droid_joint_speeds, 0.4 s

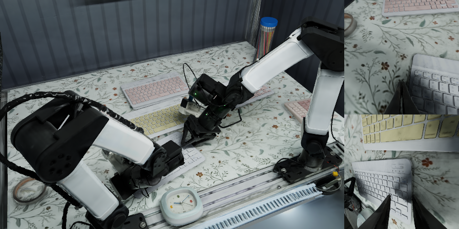R joints 49 95 44 -9 -12 44, 207 -8 23, 15 50 -85, 17 -86 -48, 40. L joints -68 74 20 -42 -42 -94, 151 234 14, 59 32 -74, 43 -90 -4, 0. Camera -378 298 712, 69 -29 -66, -38 -92 0

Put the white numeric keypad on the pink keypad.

[-0.17, -0.07, -0.29, 0.54, -0.40, 0.19, 0.56, 0.01, -0.01, 0.00, 0.00, 0.01, 0.01, 1.00]
